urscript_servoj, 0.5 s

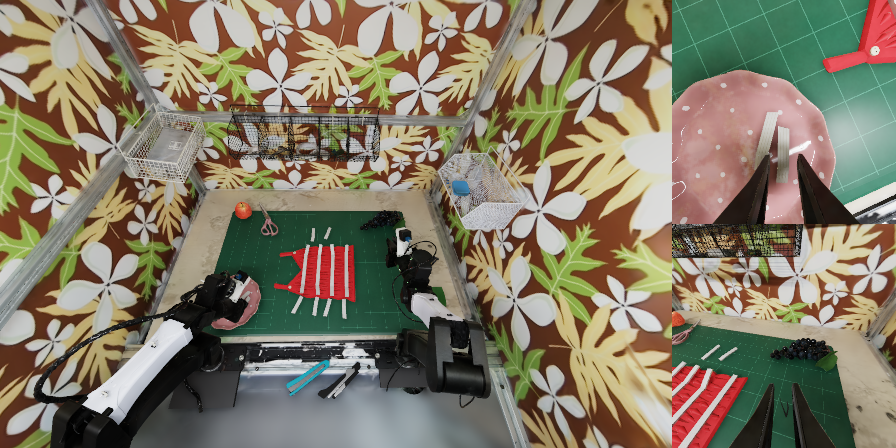R joints -7 66 15 39 -21 -5, 344 -283 156, 95 24 -21, 24 -97 0, 20. L joints -18 38 17 -42 2 4, 162 243 42, 41 -18 -89, -41 -91 -1, 26. Camera -119 -60 880, 60 -3 -80, -2 -100 2
servoj([-0.1296, 1.1554, 0.2554, 0.6868, -0.3644, -0.0789]) # right
rq_move(202) # right
servoj([-0.3180, 0.6651, 0.3046, -0.7304, 0.0413, 0.0759]) # left
rq_move(187) # left

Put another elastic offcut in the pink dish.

rq_move(203) # right
servoj([-0.3856, 0.7265, 0.3948, -0.7541, 0.0064, 0.0149]) # left
rq_move(185) # left
